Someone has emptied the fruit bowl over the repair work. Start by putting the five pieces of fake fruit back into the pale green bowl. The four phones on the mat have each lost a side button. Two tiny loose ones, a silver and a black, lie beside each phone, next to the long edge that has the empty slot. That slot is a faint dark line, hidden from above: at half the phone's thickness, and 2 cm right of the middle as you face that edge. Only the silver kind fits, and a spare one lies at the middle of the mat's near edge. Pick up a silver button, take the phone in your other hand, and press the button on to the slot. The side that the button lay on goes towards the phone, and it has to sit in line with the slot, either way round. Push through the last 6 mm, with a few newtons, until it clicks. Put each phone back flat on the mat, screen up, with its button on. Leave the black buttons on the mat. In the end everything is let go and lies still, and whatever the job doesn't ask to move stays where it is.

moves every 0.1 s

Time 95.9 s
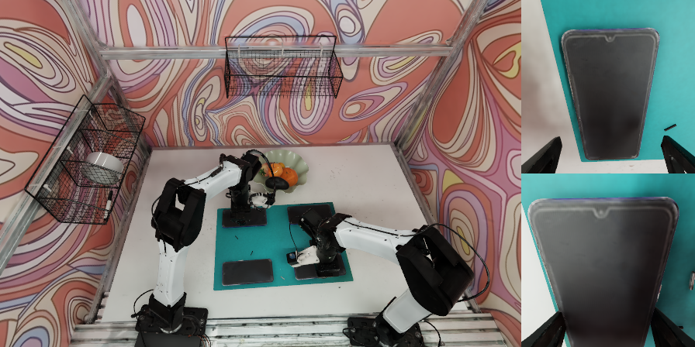C552 R548724324502600497492503600076 L482716371499600499504499400091

R500505499500500500514
R500503499500500500511
R503493495499499499509
R506484492497499498500
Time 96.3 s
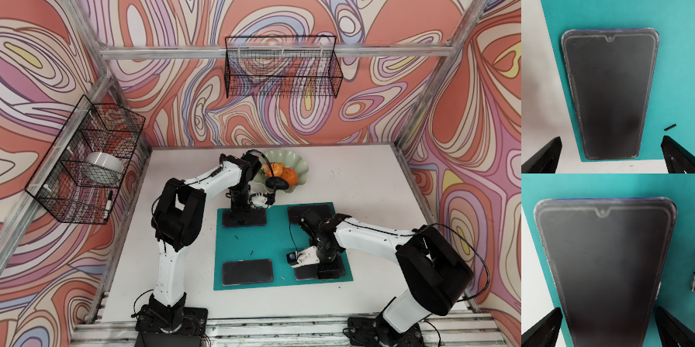C552 R548723324502600496492504600086 L482716371499600499504499400091

R497475507499494499500
R486468525503488501500
R479480539504484502460
R480498540501482500460
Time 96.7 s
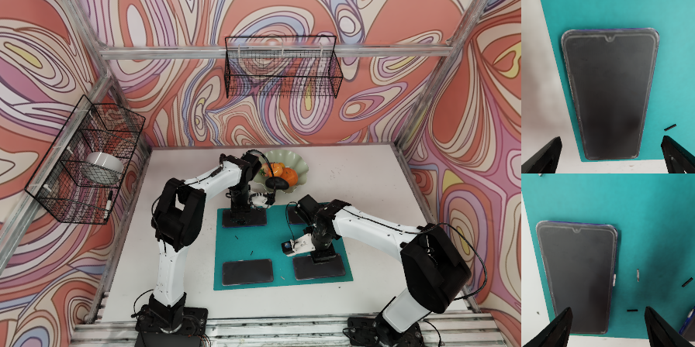C552 R542715334499600501482499598057 L482716371499600499504499400091

R488513530498485497460
R492514522498488497467
R495508513499492498477
R497503509500495499492
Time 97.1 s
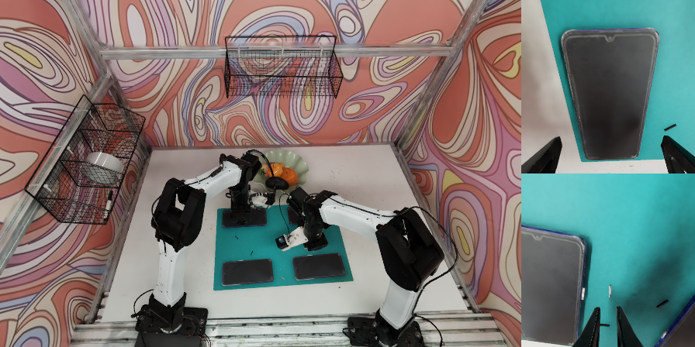C552 R539718340500600499472501596015 L482716371499600499504499400091

R500502504500497499500
R501502502
R501502501
R501502501
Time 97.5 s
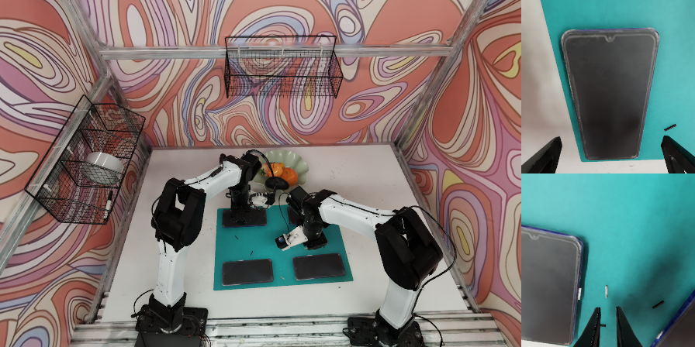C552 R539718341500600499470501595014 L482716371499600499504499400091

R501502501
R501502500
R502501500
hold
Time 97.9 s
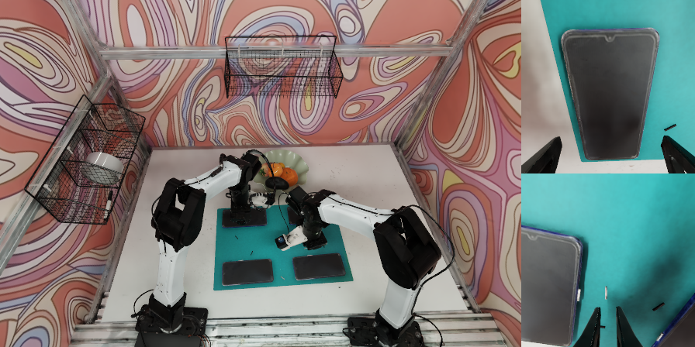C552 R539719341501600498470502595014 L482716371499600499504499400091

hold
R501503500 L500502500
R501506500 L500505499
R501510500 L500510499
R501513500 L500513500
R501514500501501500500 L501513502
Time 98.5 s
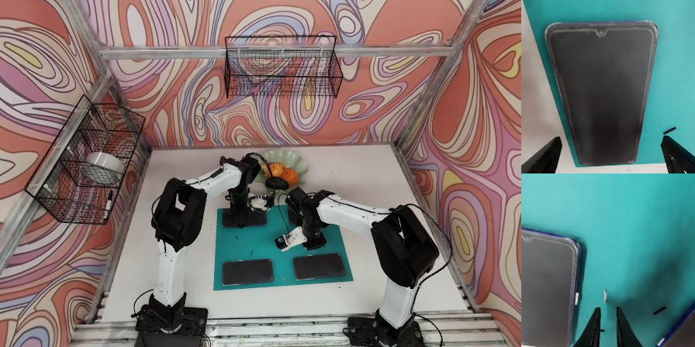C552 R539721341501600498470502595014 L481719370499600497504497400091

R502512499 L502510503502499499500
R501510500 L503509504
R501509500 L503510504
R501510500 L502511504
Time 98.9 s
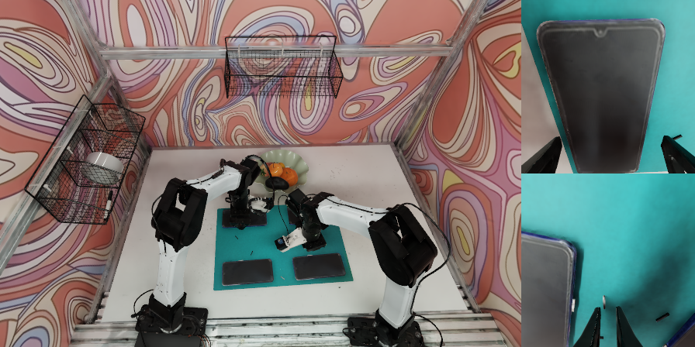C552 R539722341501600498470502595014 L481721370499600498504498400091

R502509498 L502510503
R502508499 L502509503
R502508499 L502509503
R502507499 L502508502
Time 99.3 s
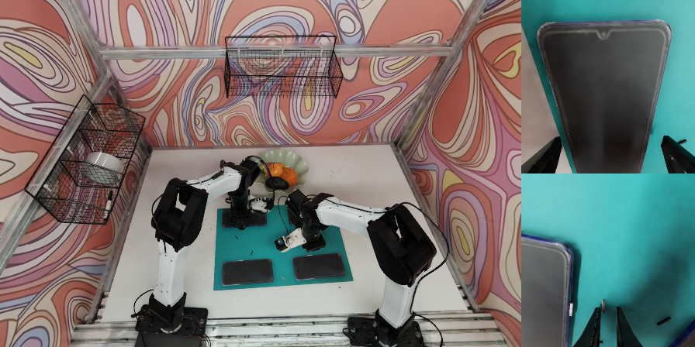C552 R539724342501600499470502595014 L482722370500600499504499400091

R502506498 L501508501
R502505498 L501508501
R502505498 L501507501
R502505498 L501507501
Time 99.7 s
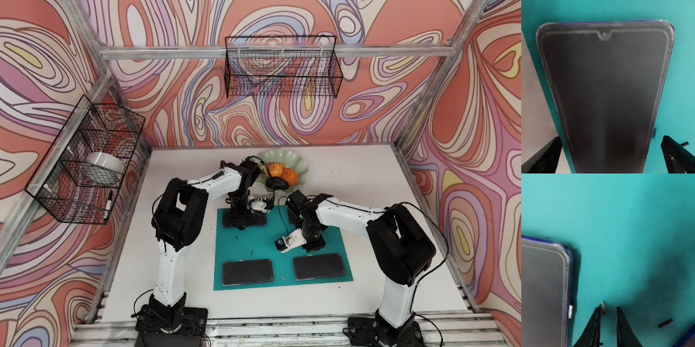C552 R539724341501600499470502595014 L482723370500600499504499400091

R502504498 L501506501
R501502499 L501503501
hold
hold
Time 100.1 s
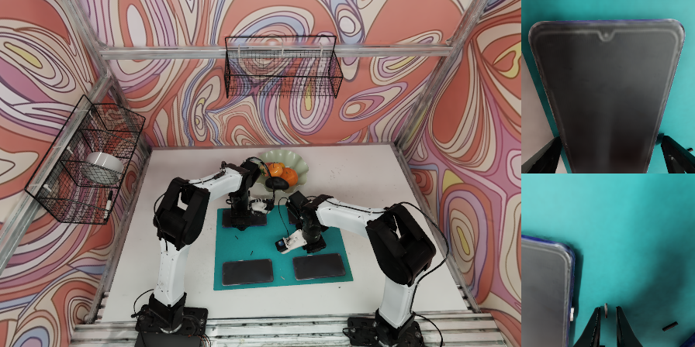C552 R539725341501600498470502595014 L482724370499600499505499400091

hold
L500499500500500500467
L500499500500500500467
L500499500500500500482
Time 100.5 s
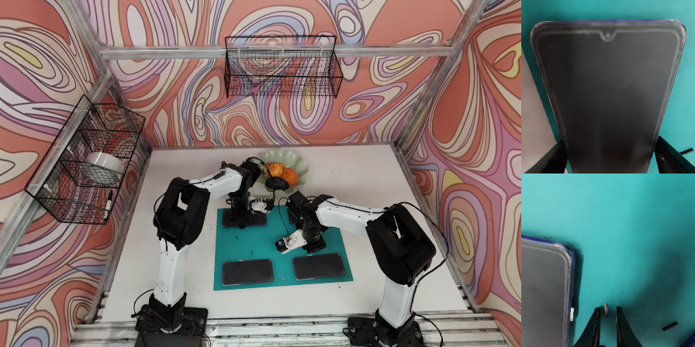C552 R539725341501600498470502595014 L482724370499600499505499400076

L500499500500500500482
L500499500500500500482
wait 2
L500495500
L500490501
R500500500500501500492 L499479496499499500490
R500500500500501500492 L499468493497499500490
R501500498500501500490 L509461486490491491490
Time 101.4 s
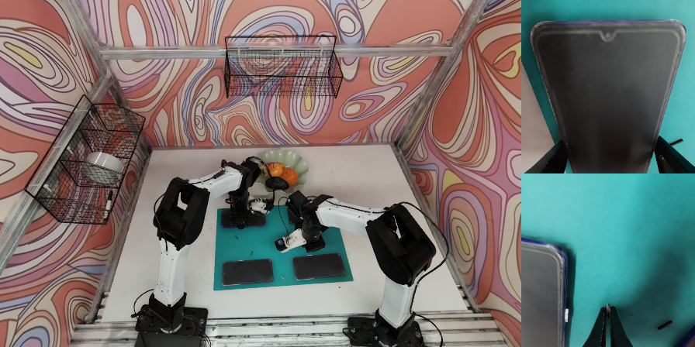C552 R539725342501600500470500595002 L481721369498600495506495400076

R502500496499500499495 L519457481484482482490
R503498495498500499500 L526458475476474475490
R504495493497500498500 L527459471469469473490
R502483495498500499500 L528461471465468473490
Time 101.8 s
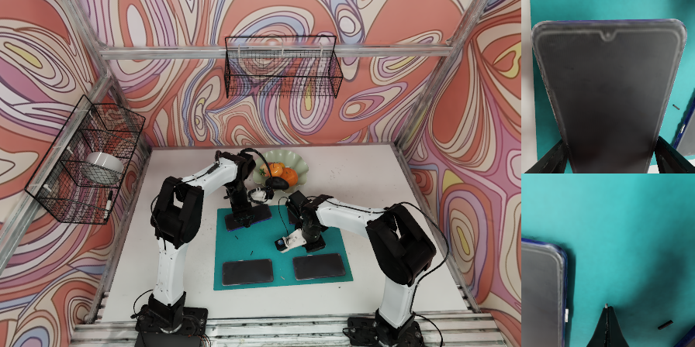C552 R539725342501600500471500596001 L486713364520595478527473407076

R501470497 L530466471462469474490
R489459503504492505500 L529474470459472477490
R474449512512485511500 L528479471457473479490
R453444522523475519500 L525482475460477482490
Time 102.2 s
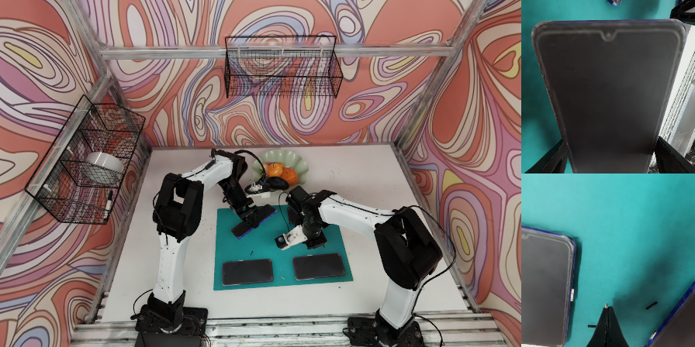C552 R537717343498600504466496594001 L492710357544578456542438433076

R436442529531468524500 L523482480464479483490
R429443531535466525500 L518485485471484486490
R430444529536467524500 L515488488477487489490
R442455522531473519500 L511494492484491491490
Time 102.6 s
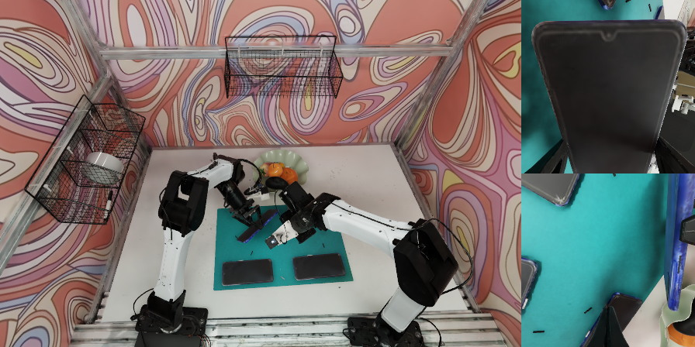C552 R520705349475593526444464574001 L496711354556563446544422455076

R450464518526478515500 L509499494489494493490
R462480515518485510500 L506501495491495494490
R471492513512490507500 L505502495493496494490
R479497510507494505500 L505499495494496494490
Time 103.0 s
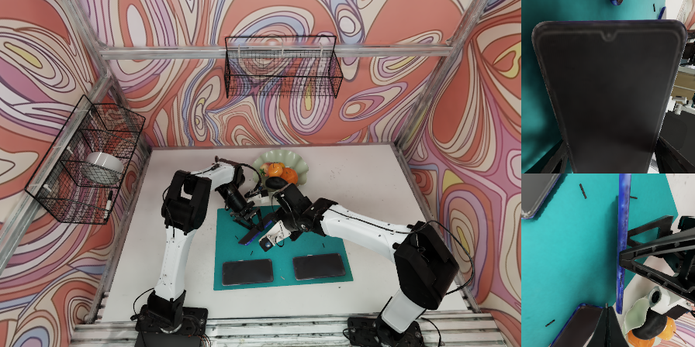C552 R512703352464587535438450561001 L496715353557560444544420459076

R484500507504496504500 L505496496494496494490
R487496505504496504500 L504496497495496495490
R487491504504497504500 L503499498496497496490
R488490504504497504500 L503498498496497496490
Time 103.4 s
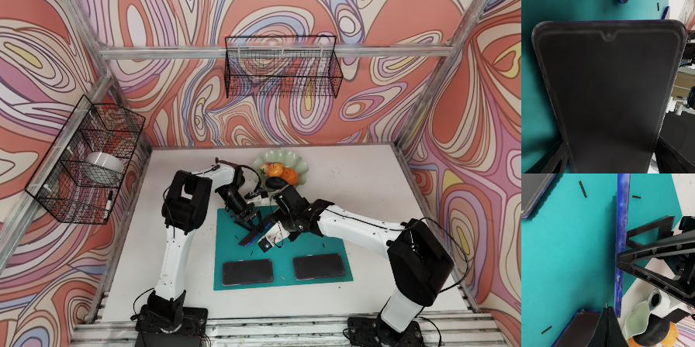C552 R512705353465587535437450560001 L496716353557560445544420459076

R488490504504497504500 L503496497495497496490
R488490504504497504500 L503496497495497496490
R488490504504497504500 L503496497496497496490
R489490503503497504500 L503496497496497496490
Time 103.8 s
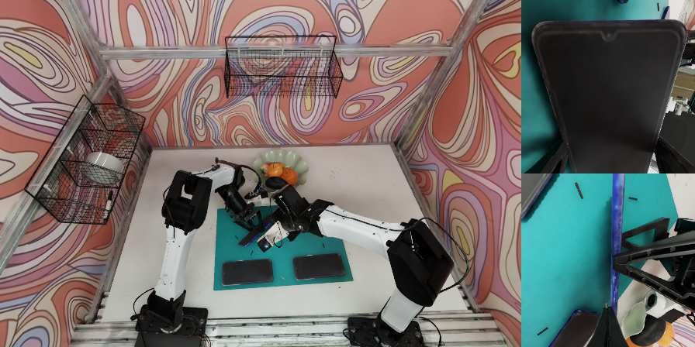C552 R510704353463586536437449559001 L496716353558560445544420459076

R492492502502498503500 L502496497496497496490
R494493502502499502500 L502497497496498497490
R496494502 L503497497497499498490
R497494502 L502497497497500498490
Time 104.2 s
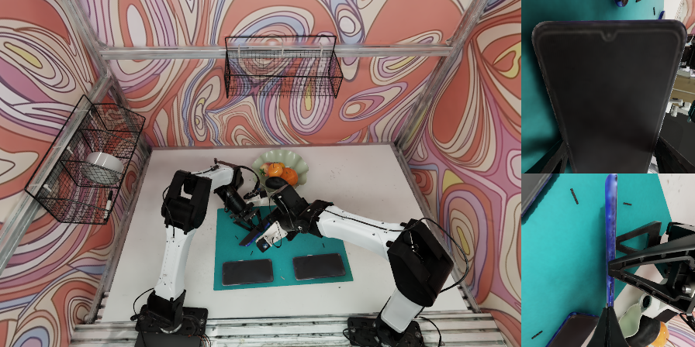C552 R509704353461585536437447557001 L497716353560558445543418462076

R499496502 L502497497
R500497502 L501497498
L500498498
L500498499
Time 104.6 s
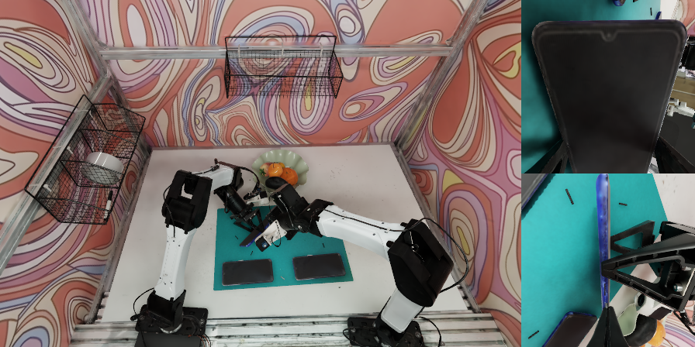C552 R508703354461584537438446557001 L497716353561556444542417464076

L500498500
L500498500
L499498501
L500498502
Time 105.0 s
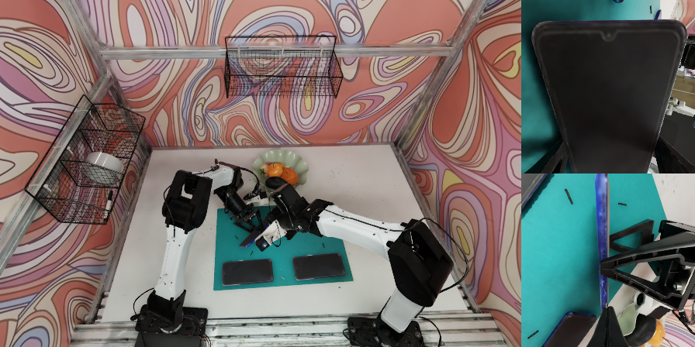C552 R508703354460584537438446557001 L497716352561555443542417464076

L500498502
L500499502
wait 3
R500502500
R500504500
R499506500
R498508501
R497509502
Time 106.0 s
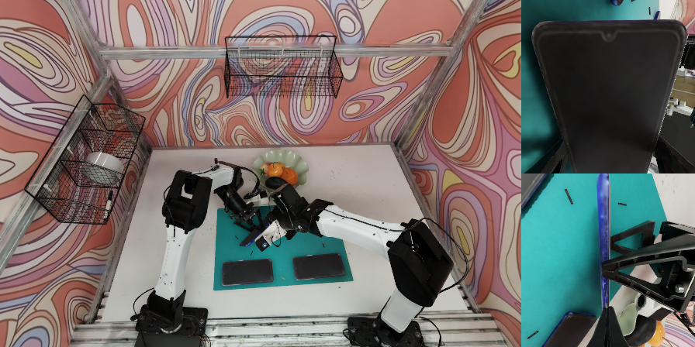C552 R508703354460584537438446557001 L497715353561555443542417464076

R497509502
R498508502
R498506501
R498505501
